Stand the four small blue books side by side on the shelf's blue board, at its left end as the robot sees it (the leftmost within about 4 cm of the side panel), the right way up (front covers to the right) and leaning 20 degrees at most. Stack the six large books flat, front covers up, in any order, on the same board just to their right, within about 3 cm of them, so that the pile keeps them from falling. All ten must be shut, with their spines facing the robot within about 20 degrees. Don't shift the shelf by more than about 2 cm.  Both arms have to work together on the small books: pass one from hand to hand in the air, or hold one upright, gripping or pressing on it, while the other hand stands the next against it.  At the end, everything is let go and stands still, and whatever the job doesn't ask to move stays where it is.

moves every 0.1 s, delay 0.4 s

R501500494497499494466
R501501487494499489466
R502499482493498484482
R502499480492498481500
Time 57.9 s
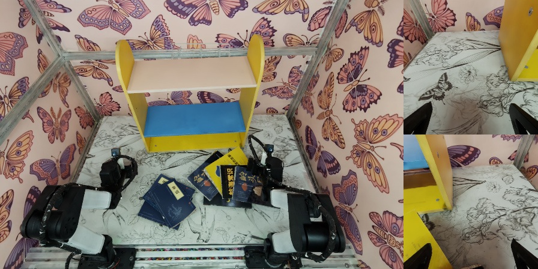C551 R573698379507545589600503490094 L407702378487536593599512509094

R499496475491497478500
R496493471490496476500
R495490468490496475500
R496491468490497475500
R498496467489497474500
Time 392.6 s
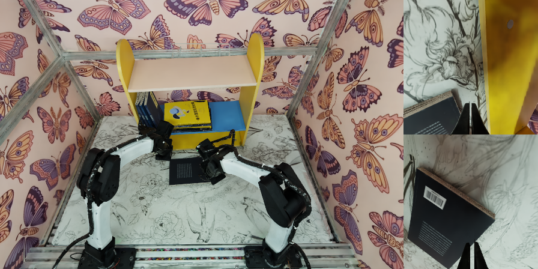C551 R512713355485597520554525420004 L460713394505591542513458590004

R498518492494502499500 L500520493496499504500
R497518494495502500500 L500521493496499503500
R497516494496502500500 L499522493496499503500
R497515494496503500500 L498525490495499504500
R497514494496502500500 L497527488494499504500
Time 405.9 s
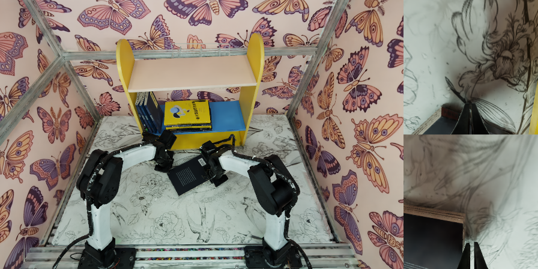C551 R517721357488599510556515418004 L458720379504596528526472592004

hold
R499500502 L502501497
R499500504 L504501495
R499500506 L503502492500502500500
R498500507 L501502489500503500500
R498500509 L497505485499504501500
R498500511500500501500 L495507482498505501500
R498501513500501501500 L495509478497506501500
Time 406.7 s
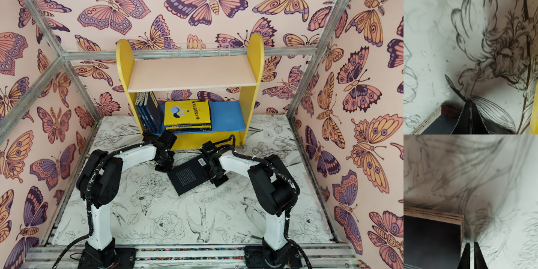C551 R518722357488599510556515418004 L459719378505596529527471592004

R498503513 L495509475497507501500
R496504515500501501500 L495510471496508501500
R495505515500502501500 L497510469496509501500
R494506516 L498510468496509501500
R493506517500502501500 L499510468496509501500
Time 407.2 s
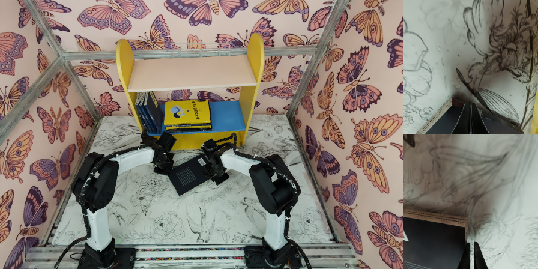C551 R518720360487598512554517418004 L458718374506595529529470591004

R492506517500502501500 L501510469496509500500
R492506517501503501500 L502510471497509500500
R490506517501503501500 L503510471498509500500
R489506518501503501500 L504510470498509500500
R487506519501504501500 L504509470498508499500
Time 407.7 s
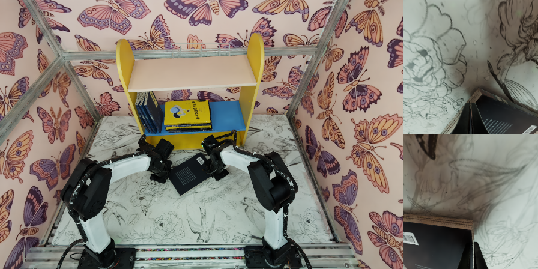C551 R517720364487598513553518417004 L456718364506596527538473589004

R487506518501504502500 L505509471499508499500
R486506516501504502500 L505509472499508499500
R484506515501503502500 L506510472499508499500
R482506516501503502500 L507510473499508499500
R481506516501504501500 L508510474499508499500
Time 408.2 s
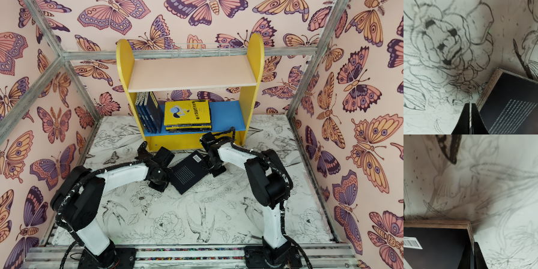C551 R515720369486598516551520416004 L458718354509596527545472585004

R479507514501503501500 L509510475499508499500
R477507512501503501500 L509510475500508499500
R472506514503503503500 L509510476500508499500
R469506514503503504500 L509510476499507499500
R468506513503502504500 L510510479499507500500
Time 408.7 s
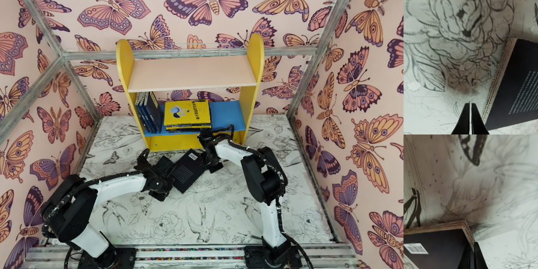C551 R513720373487598517547521414004 L461718345514595528553469579004

R469507511503502503500 L510510479500506500500
R469508508502502503500 L511511480500507500500
R471509505 L510510481500506500500
R473508506501503501500 L511510485500506500500
R474508507501503501500 L512510487500506500500
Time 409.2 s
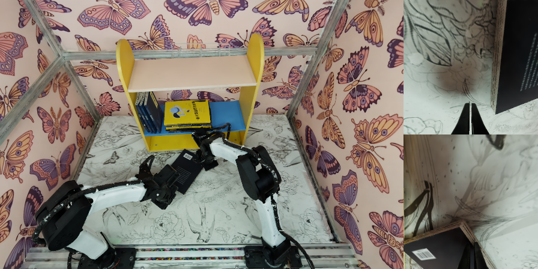C551 R505720377486597520545525414004 L467718338519594529561466572004

R476509505 L513510490500506500500
R476509504500503500500 L513511492500506500500
R477510502 L514511494500506500500
R478510500500502499500 L515512495500506501500
R480511499 L515512497500506501500
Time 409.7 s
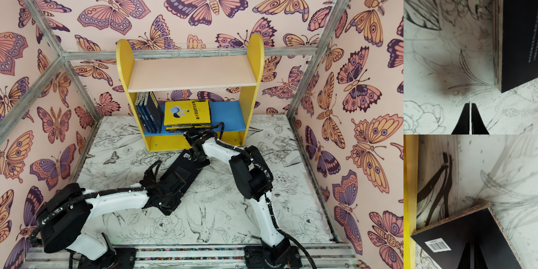C551 R496720380483596524542529414004 L473718332524593528566463565004

R481511498 L515510499500506501500
R483511499 L513510500500505501500
R484510498499501499500 L511510500500505501500
R489511496 L506512499499504502500
R492512495498499498500 L502512499498503502500
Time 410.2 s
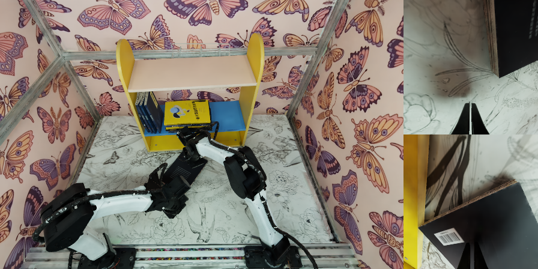C551 R490720382483595526541531414004 L479718331527592528570461560004

R497509496497499498500 L496510495497502503500
R501507497496500497500 L492508491497502505500
R499494500498500498500 L492495490498502503500
R496481505500500500500 L494481490499502501500
R496485504 L496481493
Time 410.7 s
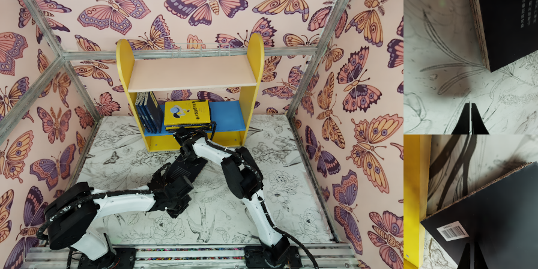C551 R487720381483595526540531414004 L481718331528592528571460558004

R497492502 L498490496
R498500498 L497504496498501502500
R498500499 L496510495497501504500
R497500500 L497509496498501503500
R496500501 L497509496498501503500
